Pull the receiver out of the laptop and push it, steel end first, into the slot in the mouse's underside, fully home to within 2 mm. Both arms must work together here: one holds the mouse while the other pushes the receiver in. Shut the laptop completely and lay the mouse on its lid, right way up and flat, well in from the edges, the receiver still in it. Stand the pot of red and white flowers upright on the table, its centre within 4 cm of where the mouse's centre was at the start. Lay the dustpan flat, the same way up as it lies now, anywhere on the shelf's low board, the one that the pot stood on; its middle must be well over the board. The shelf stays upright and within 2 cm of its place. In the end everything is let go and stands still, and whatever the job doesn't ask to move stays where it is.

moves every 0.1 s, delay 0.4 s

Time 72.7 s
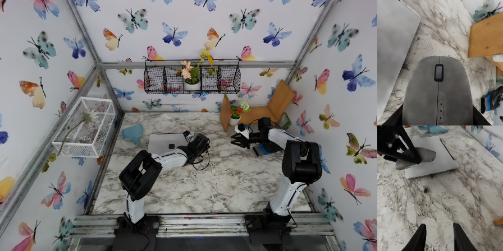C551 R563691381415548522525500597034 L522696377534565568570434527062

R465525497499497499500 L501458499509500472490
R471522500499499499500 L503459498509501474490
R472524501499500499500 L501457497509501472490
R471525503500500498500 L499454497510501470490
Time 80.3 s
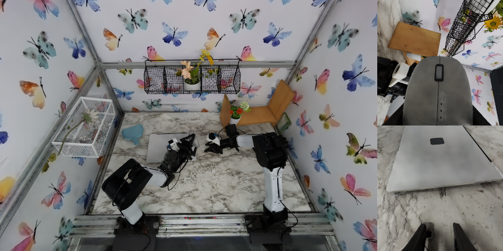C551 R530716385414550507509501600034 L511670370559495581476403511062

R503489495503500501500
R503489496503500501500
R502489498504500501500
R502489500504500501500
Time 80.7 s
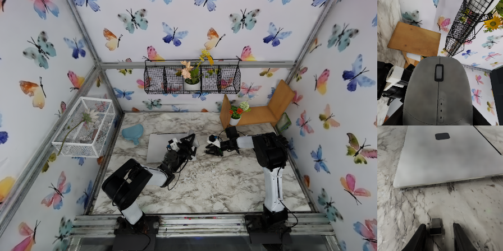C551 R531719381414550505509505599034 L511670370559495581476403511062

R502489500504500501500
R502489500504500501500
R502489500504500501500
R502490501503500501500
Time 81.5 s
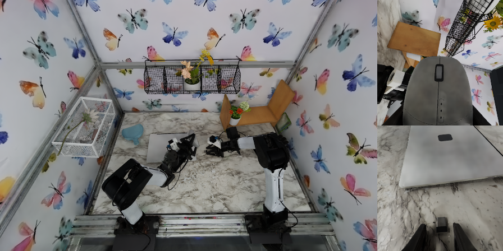C551 R531717380413550506509504600034 L511670370559495581476403511062

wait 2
R500502499500498500500
R501504500500495500500
R501506500499493500500
R501509501499492500500
R501516498497494499500
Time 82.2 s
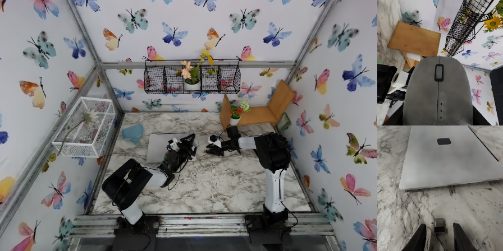C551 R531715380413549506509502600034 L511670370559495581476403511062

R501520493495496499500
R500519493495498499500
R500516495495499499500
R500514497496499499500
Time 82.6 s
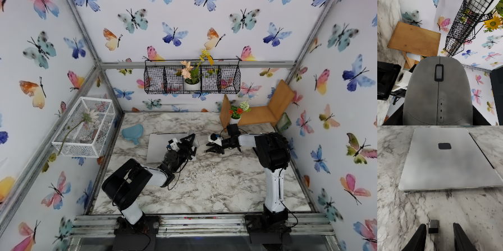C551 R531714382412548504503497600034 L511670370559495581476403511062

R500514497496499499500
R500513497496499499500
R500512498496500499500
R500511498496500499500
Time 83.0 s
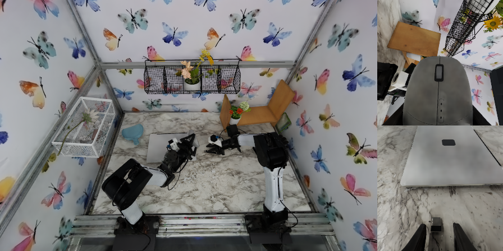C551 R532716381412548501501498600034 L511670370559495581476403511062

R500510498496500499500
R500509498496500499500
R499505499
hold
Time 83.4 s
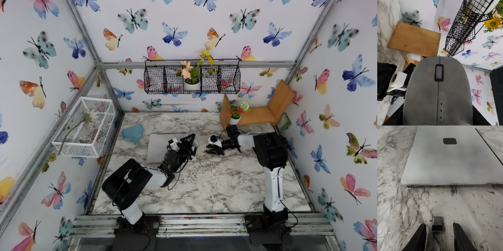C551 R532717381413548501500498600034 L511670370559495581476403511062

hold
hold
hold
hold
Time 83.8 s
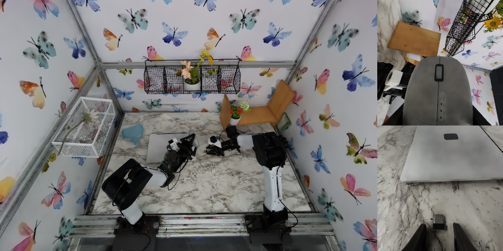C551 R532719381413549499500501600034 L511670370559495581476403511062

hold
R499501501500499500500
R499502501
hold
R500502498
R500502498
R500502498
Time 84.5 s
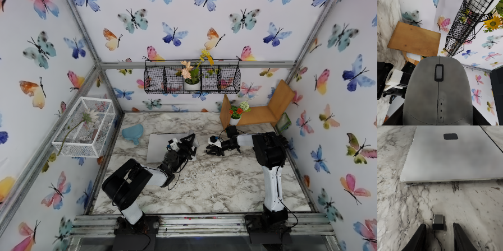C551 R532719381413549499500502600034 L511670370559495581476403511062

R500502498500499500491
R501502498500499500491
R501502498499500500482
R500501498499500499483
R500501499499500499486
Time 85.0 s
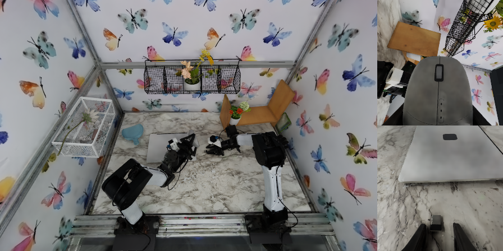C551 R532719381413549499500501600033 L511670370559495581476403511062

R501501500500500499490
R501501500500501499495
R501501500500501499495
R500501500500501499495
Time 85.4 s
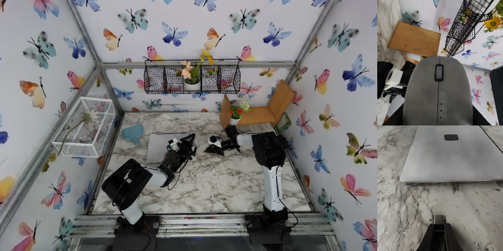C551 R531719381412548498499501600013 L511670370559495581476403511062

hold
hold
hold
hold
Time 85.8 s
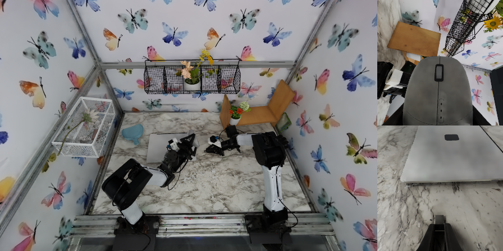C551 R531719381413548498499502600013 L511670370559495581476403511062

hold
hold
hold
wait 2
R501498500
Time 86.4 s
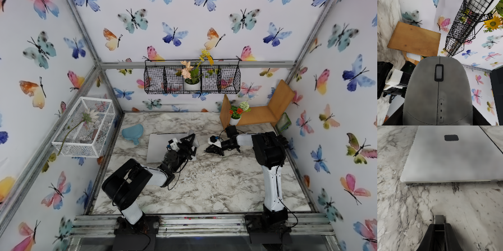C551 R531719381412548498499502600013 L511670370559495581476403511062

R501495499
R502487497500499500490
R502478495501499500490
R501465488505496502490
R499452481509493506490
R496440476514490510490
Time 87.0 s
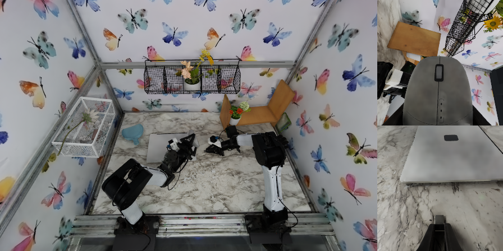C551 R532719381413548499499501600013 L511670370559495581476403511062

R494435473517488512490
R492434473518486514490
R490433473518484515490
R487432482518483516490
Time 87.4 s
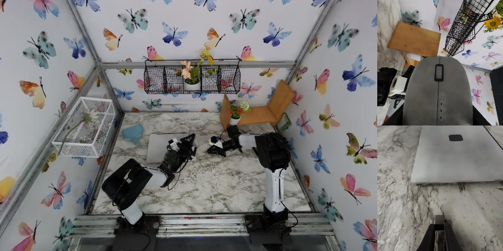C551 R533714377414551499499501600013 L511670370559495581476403511062

R487432489518483516490
R486430500518483516490
R485427506518483516490
R484432504515485515490
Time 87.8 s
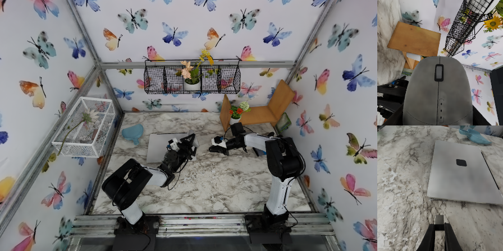C551 R533697370411546498489483598013 L511670370559495581476403511062

R483445499510487513490
R485466492503490510490
R487478492500493508490
R491484493499494508490
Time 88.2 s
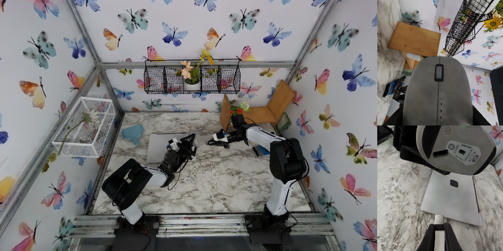C551 R531682373409541496481467592013 L511670370559495581476403511062

R493484496500495508490
R493484497500495508490
R493484498501495508490
R493483498501495508490
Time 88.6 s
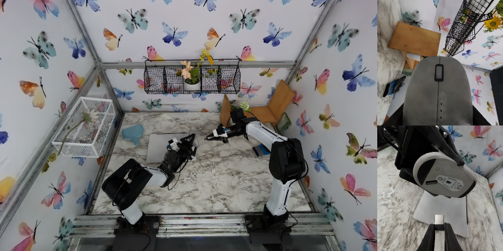C551 R528674373408539492476462589013 L511670370559495581476403511062

R493483498502495508490
R494485497501496508490
R496489497501497506490
R497494497500498504490
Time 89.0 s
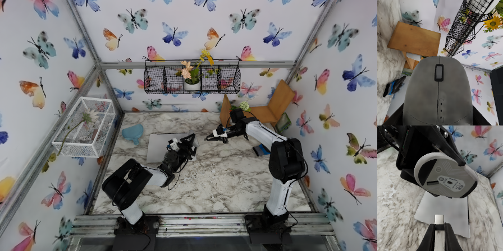C551 R528674373408538491476463590013 L511670370559495581476403511062

R499496499
R499498500
hold
hold
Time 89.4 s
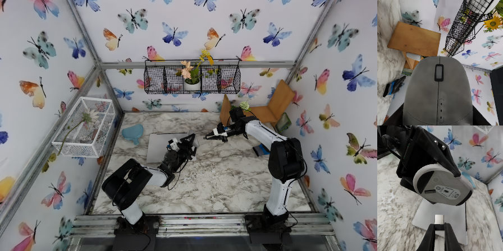C551 R527671372406533489476461589013 L511670370559495581476403511062

hold
hold
R499501500501499500490
R497501499501498500490
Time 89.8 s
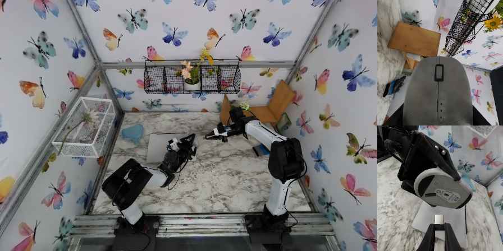C551 R526670372406532488475460588013 L511670370559495581476403511062

R493502495501495499490
R491503491500493499490
R493504490499493499490
R495505489498495499490
R496504489497497499490
R495503490497497500490
R495502491497498500490
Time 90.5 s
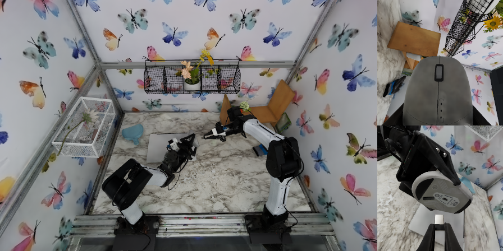C551 R524670372406532485471457586013 L511670370559495581476403511062

R496502491497499499490
R496503492497500499490
R498503493497500499490
R500502494497500499490
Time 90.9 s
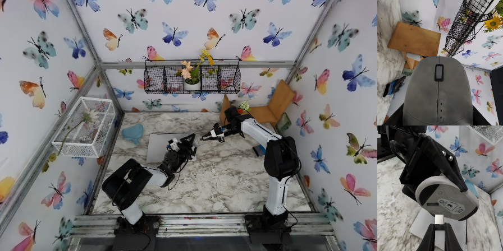C551 R522670370407532481468456584013 L511670370559495581476403511062

R501500496
R502500496
R502500496
R502500496
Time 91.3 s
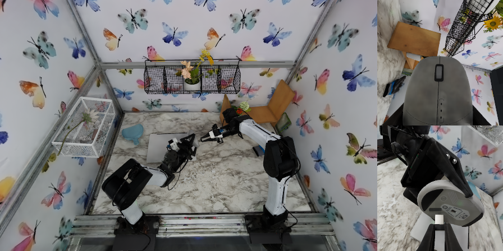C551 R520671368407532480467457584013 L511670370559495581476403511062

R502500496
R502500496
R501499497
R501498498
R501497499
R501497499
R501497499
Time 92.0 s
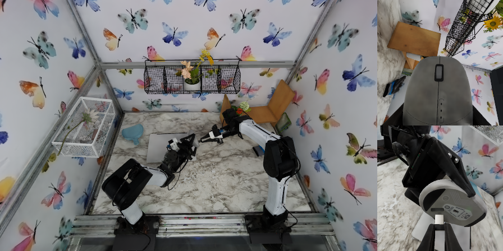C551 R520672368408532479466458584013 L511670370559495581476403511062

hold
hold
hold
hold
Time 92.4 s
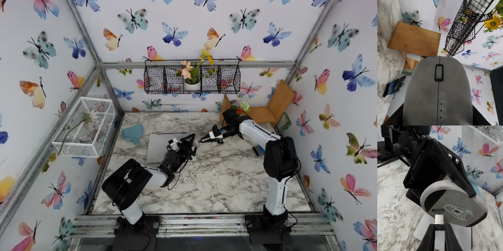C551 R520671367408532479467459585013 L511670370559495581476403511062

R499501500
hold
R497500499
R495499498500499500490
R494499498
R493500498
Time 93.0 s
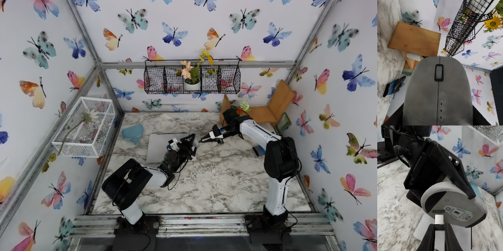C551 R520671367408532479467459585013 L511670370559495581476403511062

R494501500
R494502500
R494503500
R494503500
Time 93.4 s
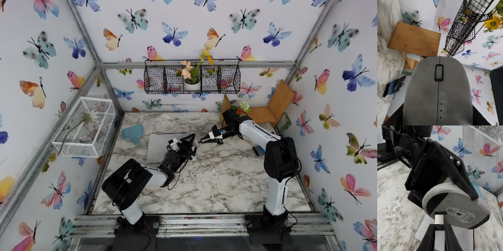C551 R520671366408532478466461586013 L511670370559495581476403511062

R494503499
R493504499503499499490
R493503498504500497490 L501499498
R492502498504501494490 L501499498
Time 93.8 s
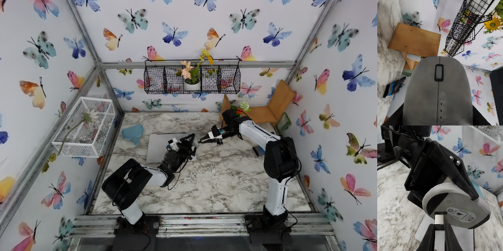C551 R519672367408532479467461586013 L511670370558495581476403511062

R492501497505503491490 L501499498
R491500497506504489490 L501499499
R491500496506504488490
R490500496506504488490
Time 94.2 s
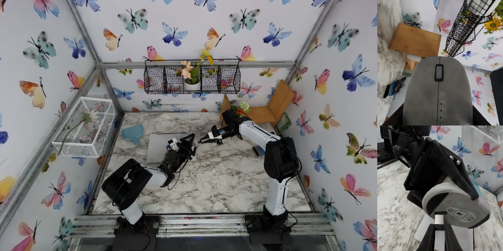C551 R519672367408533480467460586013 L511670370558495581476403511062

R490501496504503491490
R490502496503502493490
R491502496502500496490
R491503496 L501499498
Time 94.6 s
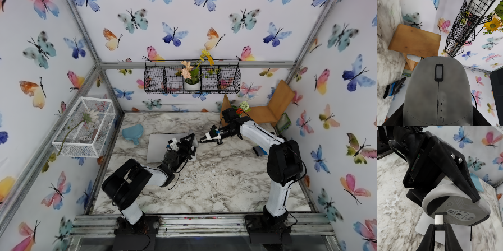C551 R519671366411543486467460585013 L510670370558495581476403511062

R491503496 L501499498
R491503496
R492502497 L501498499
R493501497 L502497499
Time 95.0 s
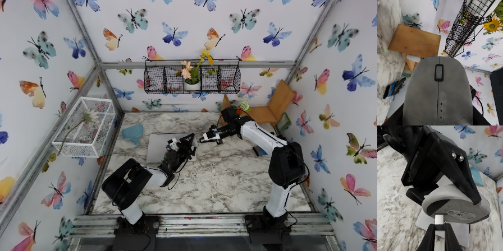C551 R519671366414550491467460585013 L510670371558495582476403511062

R494501497 L503497499
R494500497 L503497499
R495500496 L503497499
R495500496 L503497498
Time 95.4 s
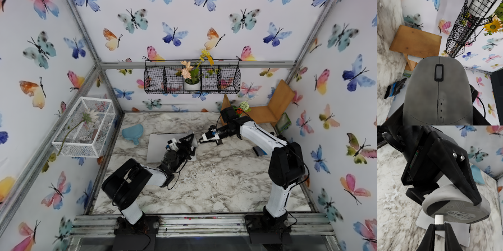C551 R518671366415551491467459585013 L510671371557496582477403511062

R495501496 L503497498
R495501496 L503497498
R495500496 L503497498
R495500496 L503497498
R495500496 L503497498
R495500496 L503497498
R495500496 L504497498
R496500496498497502490 L504496498
R497500497498497504490 L504496498
R500499498497495507490 L503496498
R502498499496494511490 L503497499
R504498500494492514490 L503497499
R507497501493492516490 L503497499
R507497501494493514490 L503498499
R507496502495494512490 L502498500
R507495503496495511490 L501498501
